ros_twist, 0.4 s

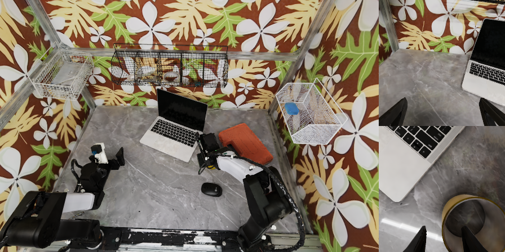R 350 -144 60, 43 13 -89, 30 -95 0, 45. L 345 298 131, 99 0 -16, 2 -99 11, 94. Camera -88 -75 888, 61 1 -79, 3 -100 0

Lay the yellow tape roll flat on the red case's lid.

right_twist: {linear: {x: 0.001, y: 0.002, z: -0.034}, angular: {x: 0.01, y: 0.00, z: 0.01}}
right_gripper: {position: 0.044}
left_twist: {linear: {x: 0.000, y: 0.000, z: 0.000}, angular: {x: 0.00, y: 0.00, z: 0.00}}
left_gripper: {position: 0.094}
